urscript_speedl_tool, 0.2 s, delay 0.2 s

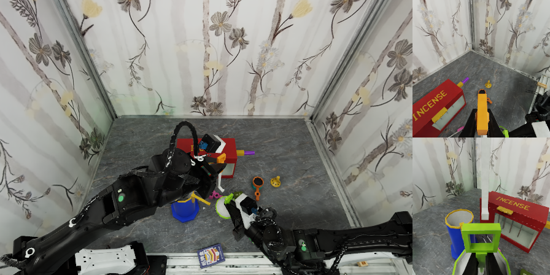R 79 635 253, -63 15 76, 77 0 64, 10. L 43 478 297, 74 35 58, 62 -2 -78, 13. Camera 891, 1 77 63, 100 -1 0

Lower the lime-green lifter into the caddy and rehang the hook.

speedl(in_tool([0.000, 0.000, 0.000, 0.00, 0.00, 0.00]), a=5) # right
rq_move(243) # right
speedl(in_tool([0.000, 0.038, 0.004, -0.09, -0.02, 0.04]), a=5) # left
rq_move(255) # left
